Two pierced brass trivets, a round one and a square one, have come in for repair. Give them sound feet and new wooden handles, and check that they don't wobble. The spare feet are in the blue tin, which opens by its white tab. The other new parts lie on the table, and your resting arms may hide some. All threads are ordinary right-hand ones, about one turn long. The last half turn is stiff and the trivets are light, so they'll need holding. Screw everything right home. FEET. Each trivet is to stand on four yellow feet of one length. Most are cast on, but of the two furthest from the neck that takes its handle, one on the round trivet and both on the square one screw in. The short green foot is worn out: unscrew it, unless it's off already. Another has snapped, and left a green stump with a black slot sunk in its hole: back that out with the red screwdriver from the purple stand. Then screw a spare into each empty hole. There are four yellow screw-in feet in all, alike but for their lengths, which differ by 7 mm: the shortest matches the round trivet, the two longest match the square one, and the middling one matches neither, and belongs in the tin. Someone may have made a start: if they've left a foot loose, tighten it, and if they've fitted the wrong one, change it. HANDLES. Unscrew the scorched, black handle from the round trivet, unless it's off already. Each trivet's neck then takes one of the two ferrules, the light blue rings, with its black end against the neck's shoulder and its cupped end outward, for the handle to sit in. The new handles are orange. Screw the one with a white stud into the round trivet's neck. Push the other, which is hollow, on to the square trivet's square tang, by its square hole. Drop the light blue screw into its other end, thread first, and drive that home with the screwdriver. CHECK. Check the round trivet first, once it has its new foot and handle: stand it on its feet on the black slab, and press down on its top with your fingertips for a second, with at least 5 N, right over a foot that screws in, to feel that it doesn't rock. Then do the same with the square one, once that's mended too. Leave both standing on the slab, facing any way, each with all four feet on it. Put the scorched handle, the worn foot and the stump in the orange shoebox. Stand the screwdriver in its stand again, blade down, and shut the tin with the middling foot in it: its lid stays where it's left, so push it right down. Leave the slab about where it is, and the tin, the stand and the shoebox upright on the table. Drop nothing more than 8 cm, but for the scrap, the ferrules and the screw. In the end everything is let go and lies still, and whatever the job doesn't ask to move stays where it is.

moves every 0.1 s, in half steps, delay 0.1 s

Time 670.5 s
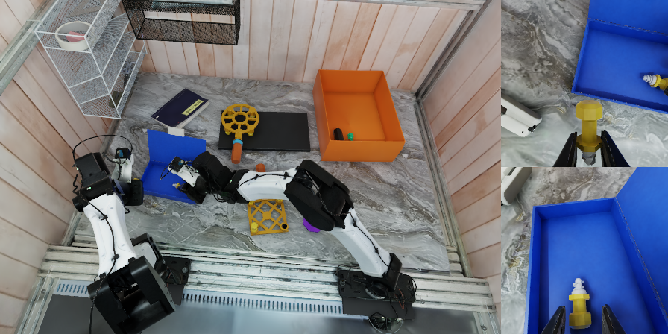C559 R449717366425559530537500593032 L420701353500586552600499501018

R530436490496502499500
R544402492496504501500
R575386493477510500500
R597380497463514499500
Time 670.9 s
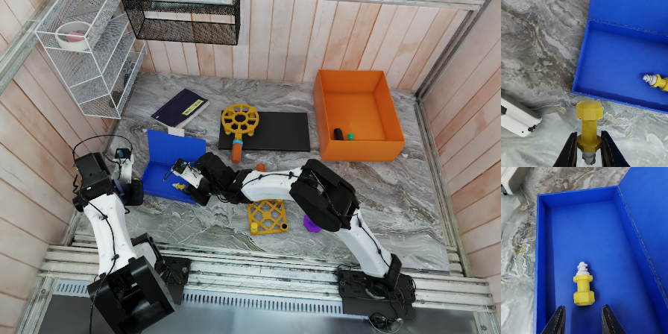C559 R455713363427562527536502593032 L420701353500586552600499501018

R632394505444522498500
R658418503431526492500
R674438491422526489500 L520498504504508501500
R675444479416524488500 L538494505508514500500
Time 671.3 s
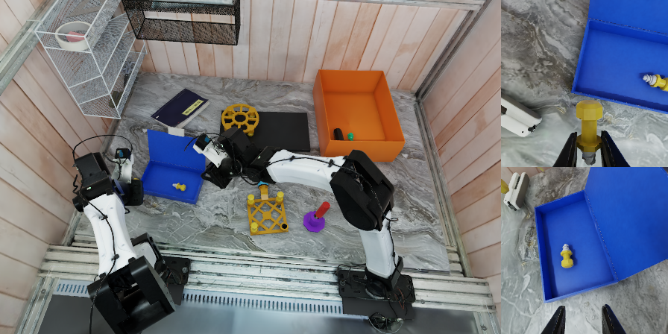C559 R476698368430569520549525584032 L421701353500586552600500500018

R676444468412522487500 L589486509519532499500
R674442462410520486500 L628486511528542498500
R669432458412520489500 L661488512531552493500
R665422457415520492500 L664488515533552489500
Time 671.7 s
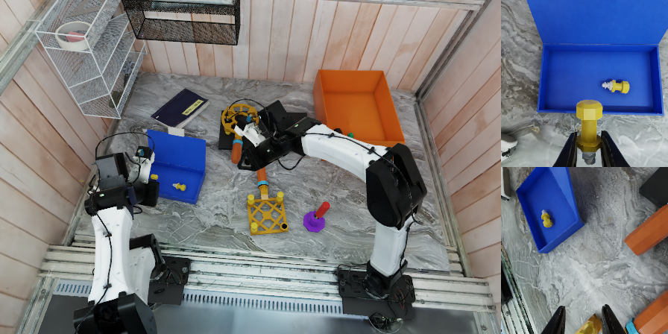C559 R504693371437578501563550559032 L441697354517577561596503471018

R644422449424514494500 L659482526534548483500
R623428444433510495500 L657478534535546479500
R584446441447504497500 L661468541539546474500
R556466444455500497500 L667462547539550468500
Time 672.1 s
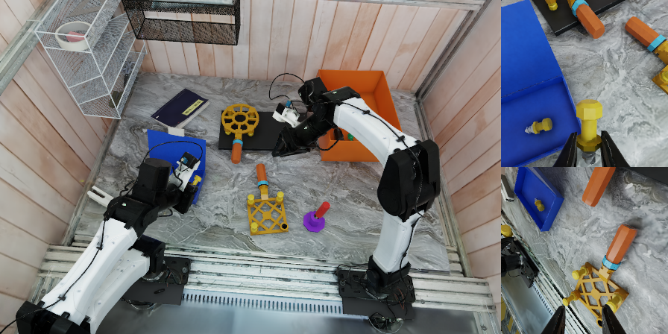C559 R525683372438577487570562535032 L470696354545567558578501438018

R529482450465496498500 L674454547540554462500
R514484460477496500500 L683444545540560456500
R505482470485496502500 L687434538539566451500
R505480476489498501500 L687426532539570447500
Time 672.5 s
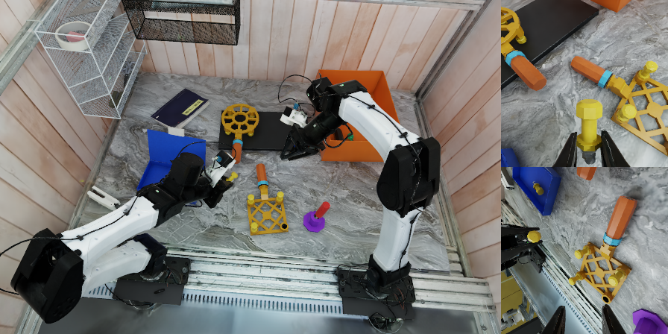C559 R528683369439576478570565530032 L495700359567559545558496419018

R504480480491498502500 L655416533539554453500
R503480482493500502500 L624416532537538459500
R502484486493500502500 L584432520530522469500
R503488488 L558454517523512480500
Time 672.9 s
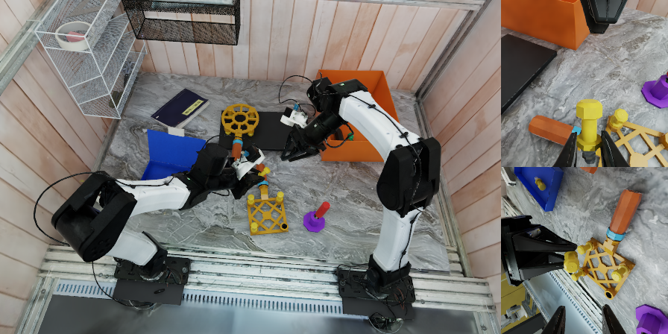C559 R528682367439575476570566528032 L515695363584542534539496408018

R502490494 L535470510517506486500
R501494498 L521474508512504489500
L510476507511502491500
L508478507509502492500
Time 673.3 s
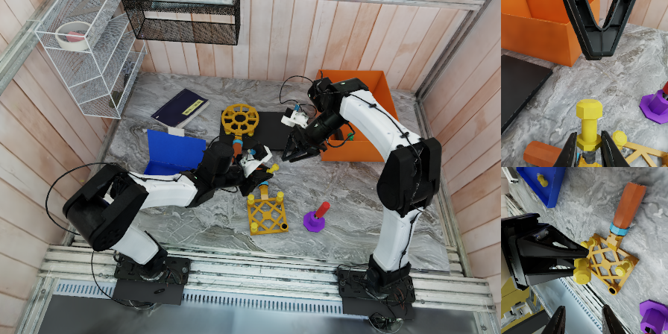C559 R528681366438574474569567527032 L518693364586538533537498407018

L507482504508502494500
L507482504508502494500
L507486504506502495500
L506490502
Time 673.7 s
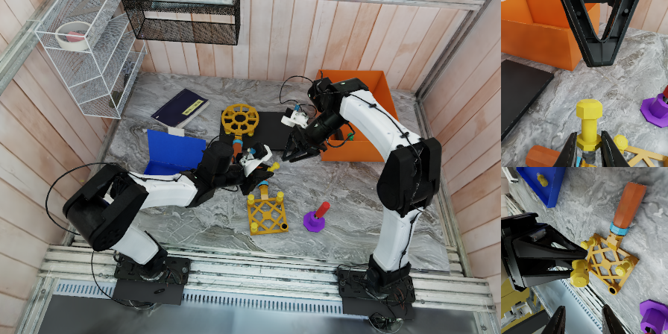C559 R528681366438574474569567527032 L519692365587536534536500407018

L504496501
hold
hold
hold
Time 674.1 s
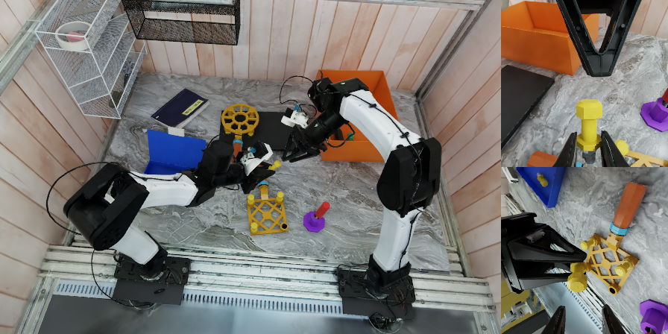C559 R528681366438574474569567527032 L519691365588535534536500407018

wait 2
R493502502502500501507
R485504502501500502507
R479508500501502502506
R477510500
R475514493
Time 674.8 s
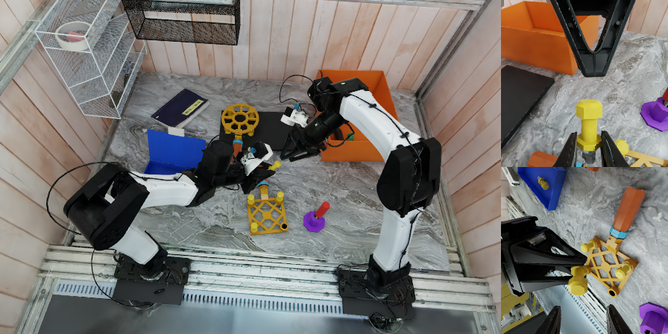C559 R527681367437574476569567527041 L519691365588535534536500407018

R476516489
R484514491
R486512490
R484512489
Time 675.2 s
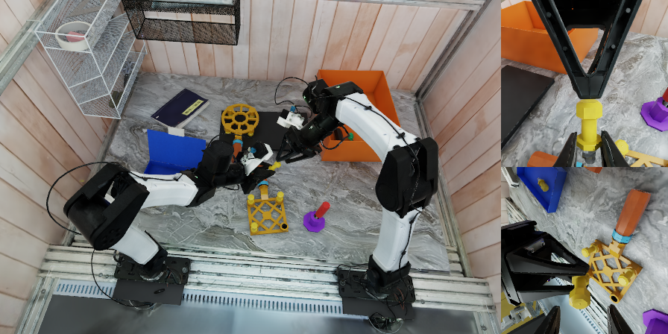C559 R525683367437574477569567527041 L519691365588535534536500407018

R485512487
R483512487
R484512489
R486510490
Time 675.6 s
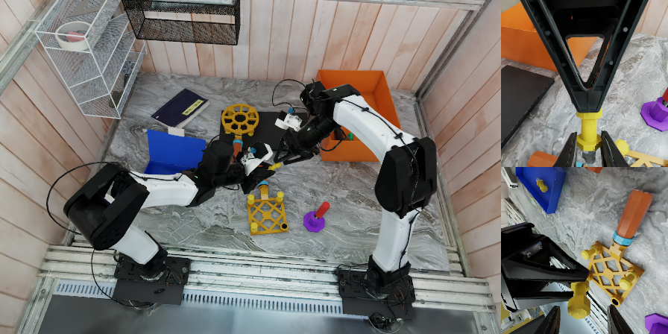C559 R523685366437574476569567527041 L519691365588535534536500407018

R491506489
R492502491
R495502490
R495502490
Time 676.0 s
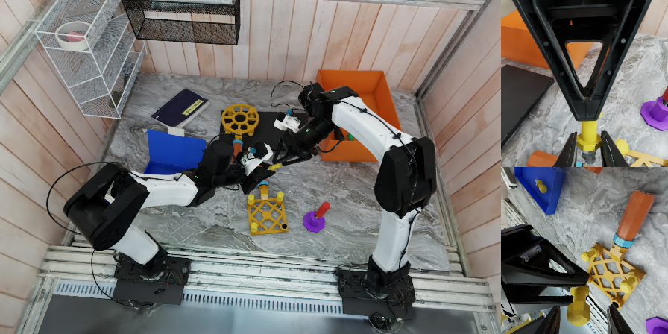C559 R523685367437574476569567527041 L519691365587535533536500407018

R495502490496500501495
R495500490498500501495
R496498493498500501490
R499498496500500500490
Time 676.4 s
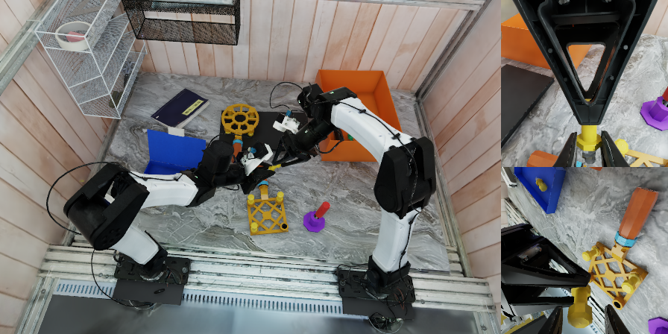C559 R522686365437574475569567526033 L519691365587535533536500407018

R500498500500500500490
R500500500500500500490
R500500500500500500490
R500500500500500500490
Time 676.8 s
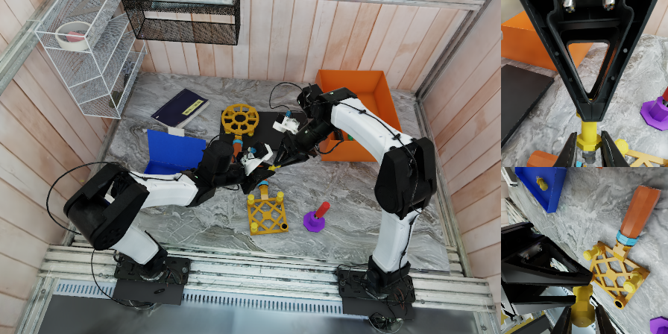C559 R522686365437574475569567526019 L519691365587535533536500407018

R500500500500500500491
R500500500500500500491
R500500500500500500495
R500500500500500500495
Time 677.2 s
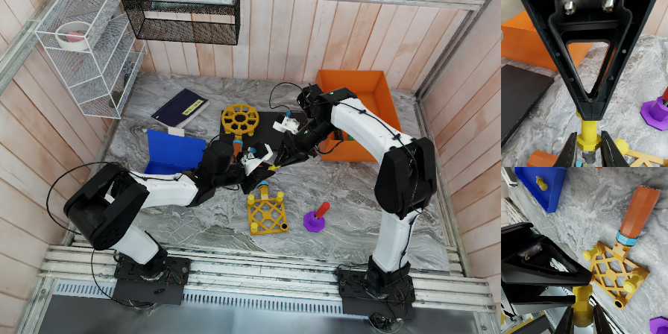C559 R522686365437574475569567526018 L519691365587535533536500407018

R500500500500500500495
R500500500500500500505
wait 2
L500498500500500500522
L500500500500500500522
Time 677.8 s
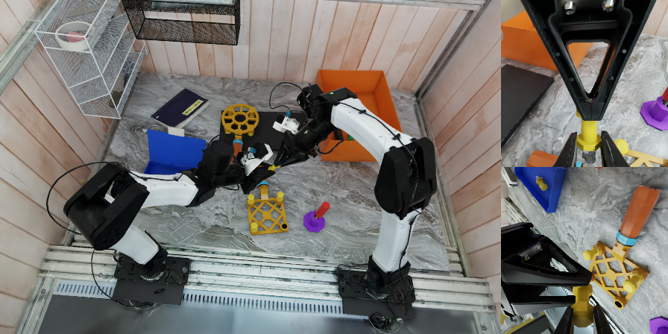C559 R522686365437574475569567526018 L519691365587535533536500407025

L500500500500500500514
hold
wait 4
L479494492
L459486484
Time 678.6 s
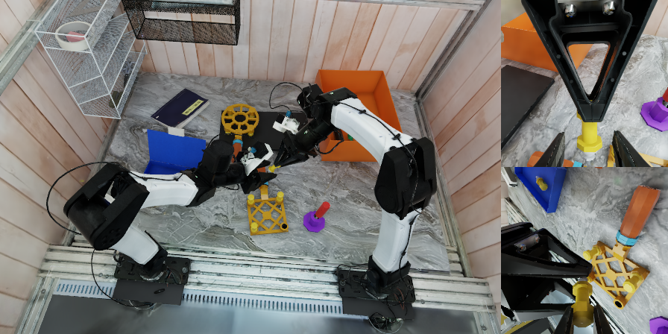C559 R522686365437574475569567526018 L519691365587535533536500407039

R510488503 L449482475
R519478508 L443482473
R524472509 L460500480495502503500
R524468509 L473518486490500505500
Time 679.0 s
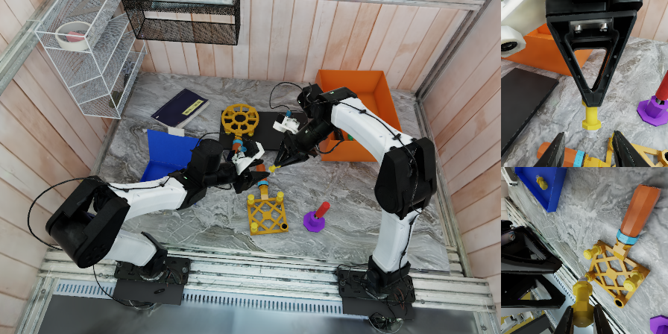C559 R522684365437574475569567526018 L512685363588532535536502407039

R530476496 L483532495474494511500
R532482482 L487536500458488517500
R552488438 L490538512437476523506
R572496398 L494536521423466529506
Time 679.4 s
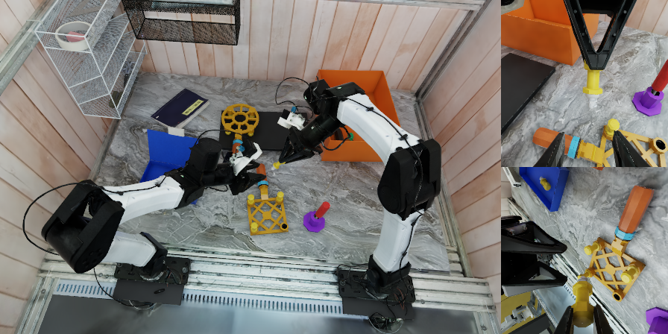C559 R527681363437574476569568526018 L512688363585542532539491408042

R582502376504490499500 L492552521410454536506
R579500381515484498500 L485568514402448544500
R561506412529460494500 L479578506400442550500
R549516431539440487500 L476578503403440555500
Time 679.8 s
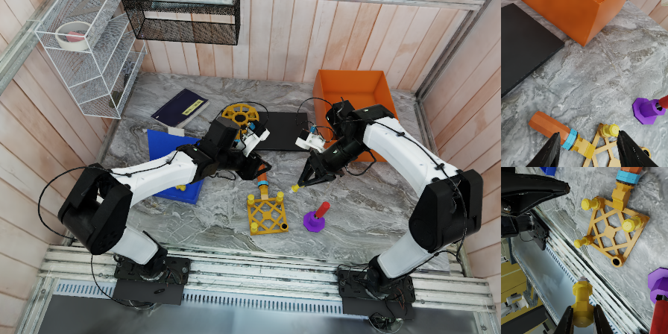C559 R538679342438574476567567534018 L514691371570566526560465428047

R539524453546426484500 L473576498407436560505
R535534452545422480500 L470572495410434563505
R531536453541422481500 L467568490415430569500
R525538457539426480500 L462566487420430572500
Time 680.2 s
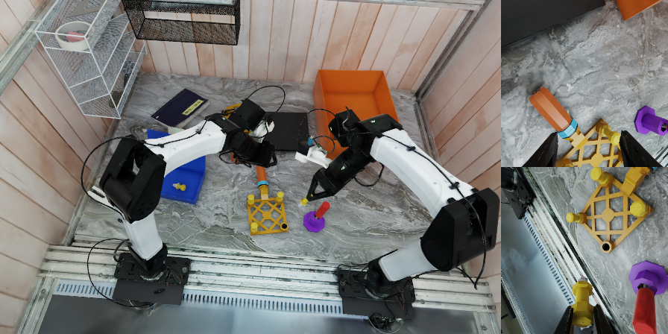C559 R542681335450583475551552569018 L517698376545588511585461464051

R517542470537430482500 L458562481427430577500
R510546480534432483500 L453558476433434580500
R499548496538430484500 L447552468446446570500
R492550506540426485500 L444544463458460557500
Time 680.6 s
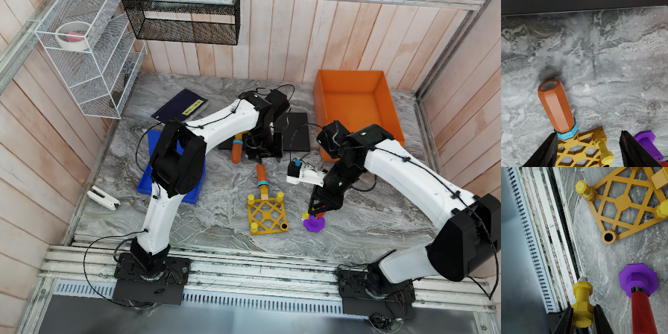C559 R541686329463589475525536590018 L520706381519598493598481500051

R484554512541418483500 L442536456471474543500
R480558519541414481500 L454530464481484530500
R478566525540406478500 L464522473487490521500
R475564528542402479500 L469518476491494518500
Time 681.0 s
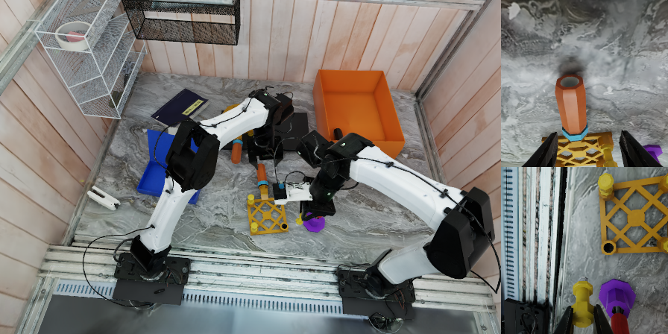C559 R537693328477595480486517597018 L516710379509599486599492510051

R474562530540400476500 L471518477489496517500
R474558532540400478500 L472518475489496517500
R477550535535410479500 L472518475489496516500
R479540536533420480500 L471518477489496516500
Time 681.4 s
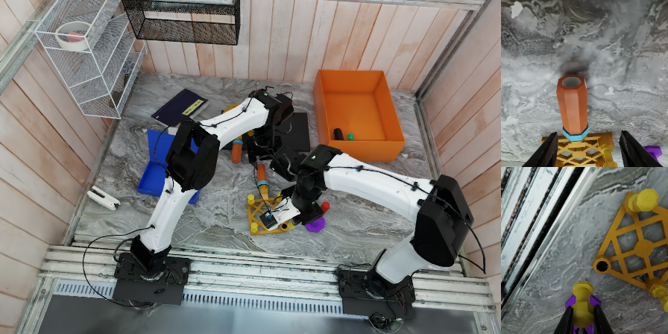C559 R532702328492599489441505581018 L516710378508599486599493511051

R486528533525440485500 L475516478492498514500
R489520530519456487500 L482512484493498510500
R496514526514474489500 L490506491496500507500
R500510523509484490500 L495502496
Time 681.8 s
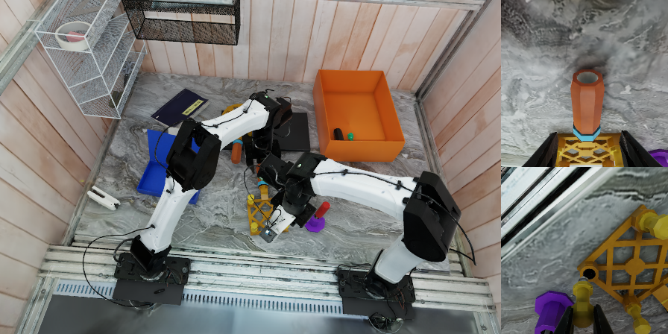C559 R529704331497600497423500564018 L513712376503598482599500512051

R503510518505492489500
R504510514505494491500
R504510514503496490500 L503498503
R505510512503496490500 L503498503
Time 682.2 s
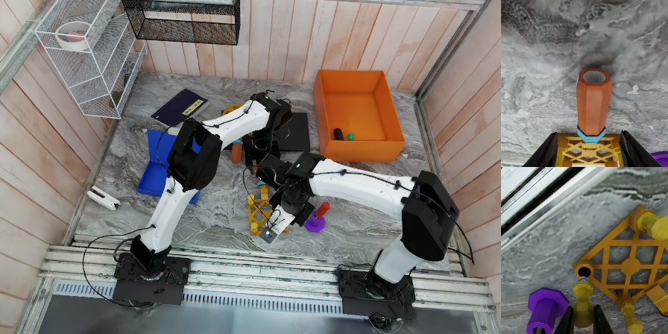C559 R529705331498600498422499562018 L512712375501598481599501512051

R503508509502498492500 L503498503
R505504506502498494500 L503498503
R506500502 L503498503
L503498503
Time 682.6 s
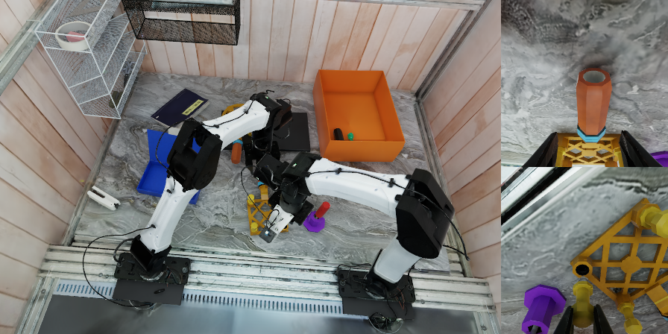C559 R529705333500600500421500561018 L512712375501598481599501512051

L503498503
R503500497 L503498503
L503498503
L503498503
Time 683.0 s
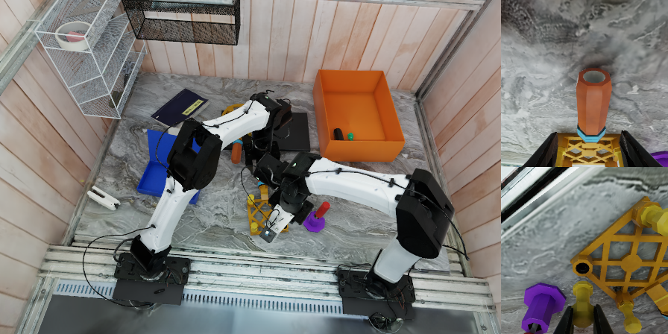C559 R530705333501600500421501561018 L512712375501598481599501512051

L503498503
hold
hold
hold
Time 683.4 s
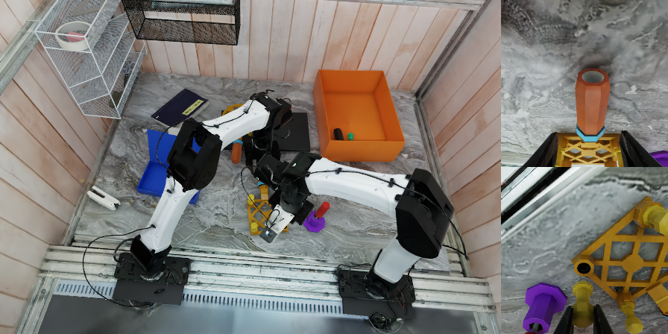C559 R530705333501600500421501561018 L512712376502598481599501512051

hold
L504516501501502498500
L506528502501504498500
L504530499
L500538494
L496540493
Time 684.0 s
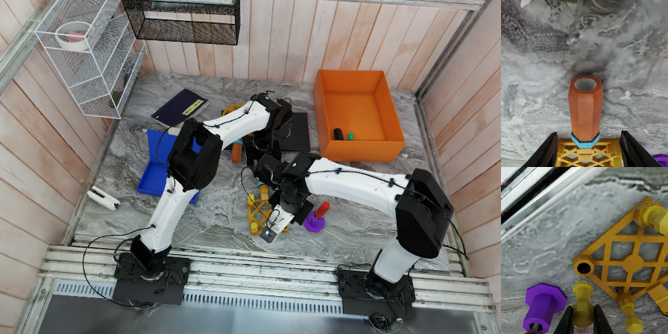C559 R530705333501600500421501561018 L514714377503599483599499512051

L496536493
L496534493
L496530493
L496532493
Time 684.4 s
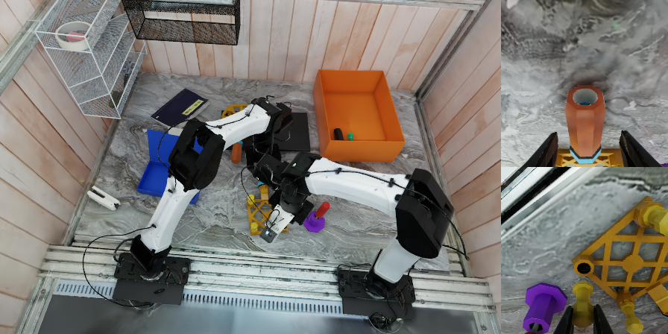C559 R530705333501600500421501561018 L514718377503599483599499511051

L496530493
L496526493
L494520492
L494514492
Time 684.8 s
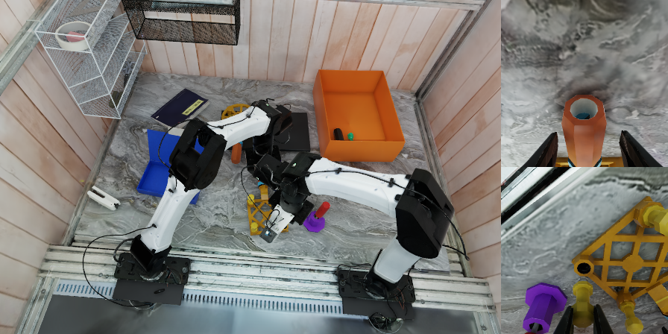C559 R530705333501600500421501561018 L514720377503599483599499511051

L493514490
L493514490
L493514490
L494510492497502503460
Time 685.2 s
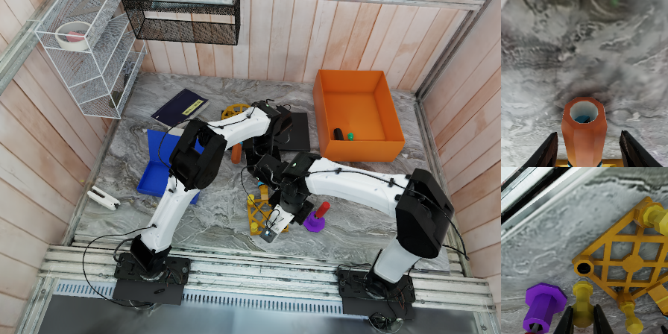C559 R530705333501600500421501561018 L513721376503598483599499511051

L497506495498502501460
L499502496499502502466
L499502496499502502472
L499502496499502502472
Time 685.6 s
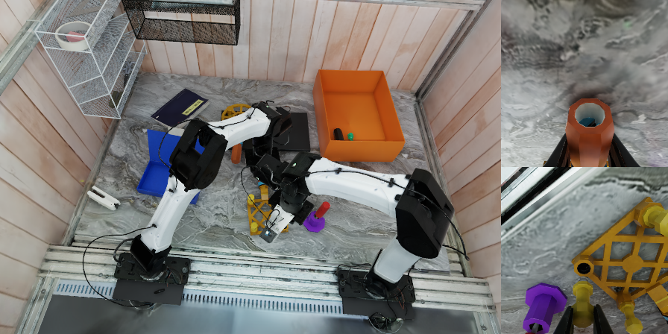C559 R530705333501600499421501561018 L513721376502598482599500511029

L499502498499502502472
L499502498
L499502498
L499500498
L497496497
L497496497
L496496499
L496496499
L496496499
L496496499
L496496499
L496496499
L496496499
L496496499
L498496499
L498498499
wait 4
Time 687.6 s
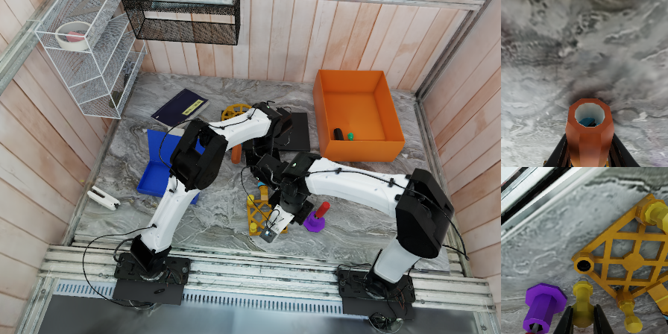C559 R530705333501600499421501561018 L513721376501598482600500509029

hold
hold
R497504497
R493508494502500499500
R493508494
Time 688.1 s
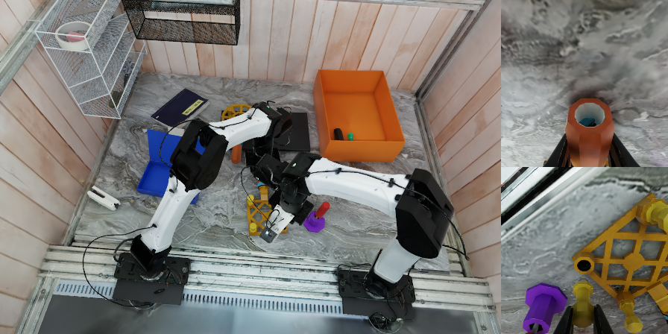C559 R529706332501600499420501560018 L513721376501598482600501509029

R493512494
R495514494504502499500
R499514496
R503514497
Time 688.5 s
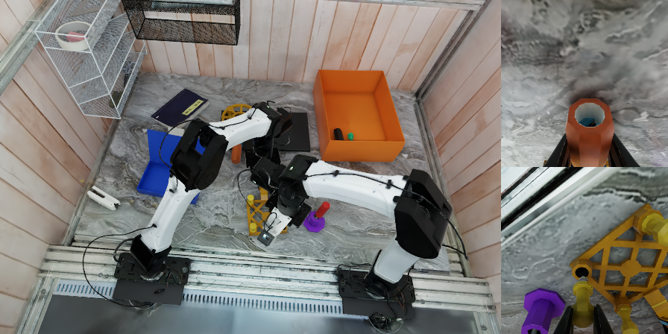C559 R527706331500600500420500560018 L513721376501598482600501509029

R508512500
R510510503
R510510501
R510510501
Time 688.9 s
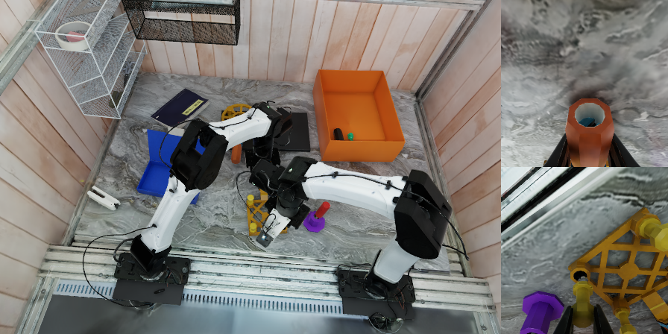C559 R527706331500600500420500560018 L513721376501598482600501509029

R510508503
R506504502
hold
hold
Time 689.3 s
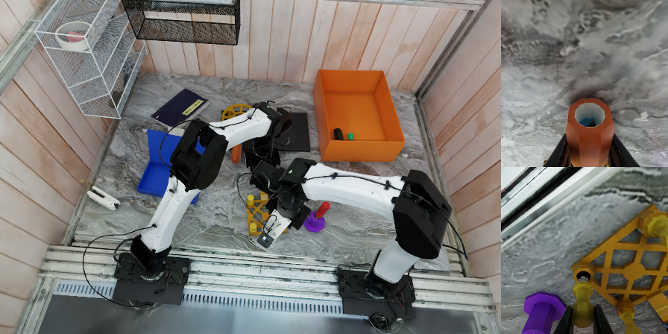C559 R528708331502600501420501561018 L513721376501598482600501509029

hold
hold
R500498500
R502496501
R501496502
R502496501
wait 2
R502500501
R502504501
R500508500
R500512500
R498512501
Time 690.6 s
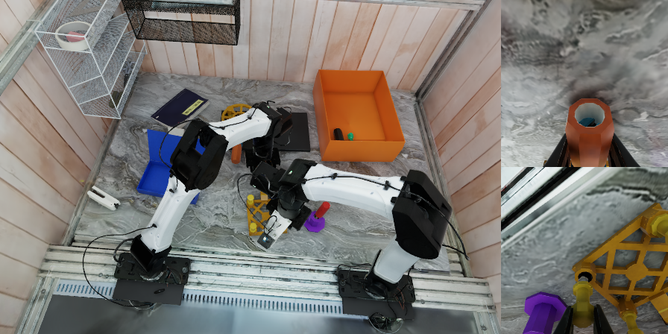C559 R529708331502600501420501561018 L513721376501598482600501509029

R497514503
R497510503
R497508503
R498506501
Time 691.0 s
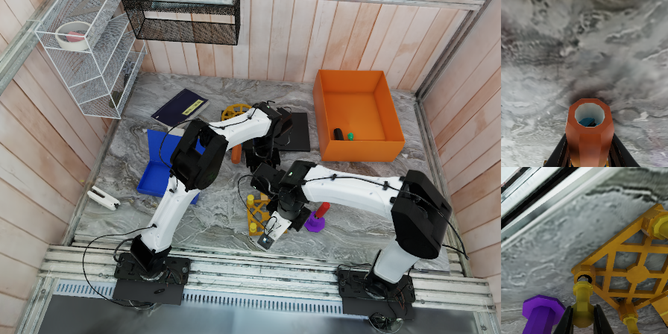C559 R529709331502600502420500561018 L513721376501598482600501509029

R498506501
R500506500
R500506500
R500506500
R500504500
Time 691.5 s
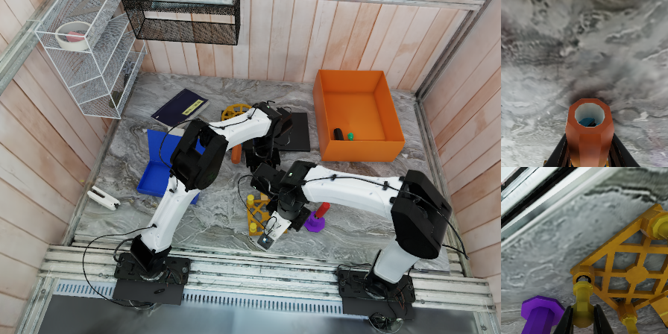C559 R528710331501600502420500561018 L513721376501598482600501509029

hold
hold
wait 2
R500506500500482500500
R500510500500464500500
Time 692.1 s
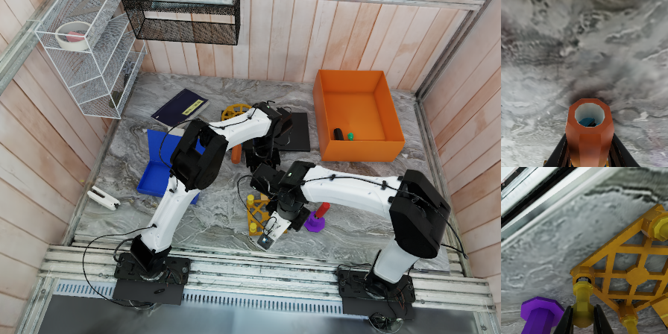C559 R528710331502600502420500560018 L513721376501598482600501509029

R500514500499450498500
R500514500497444497500
R500514500497440497500
R498516499497438497500
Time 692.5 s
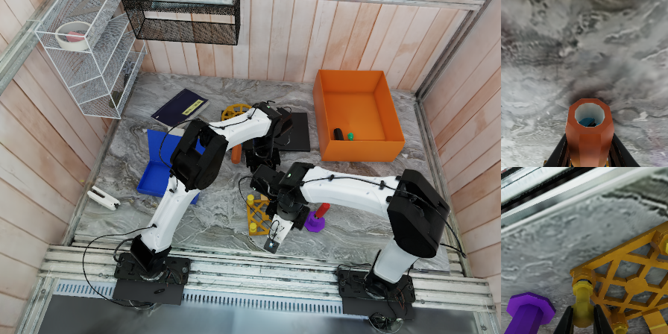C559 R529711331502600502408501539018 L513721376501598482600501509029

R498516499496454499500
R498516499496468499500
R500516500496528499500
R500516500498582501500
